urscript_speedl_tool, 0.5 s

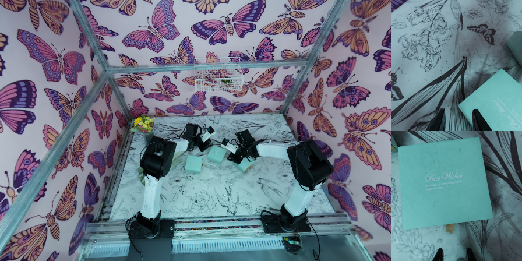R 181 829 503, -42 86 29, 57 1 82, 25. L 73 805 592, 74 57 34, 42 0 -91, 30. Camera 872, -2 76 65, 100 2 0

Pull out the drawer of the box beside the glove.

speedl(in_tool([0.024, -0.001, 0.018, -0.14, 0.02, 0.21]), a=5) # right
rq_move(190) # right
speedl(in_tool([-0.006, 0.020, 0.002, -0.26, 0.00, 0.16]), a=5) # left
rq_move(174) # left
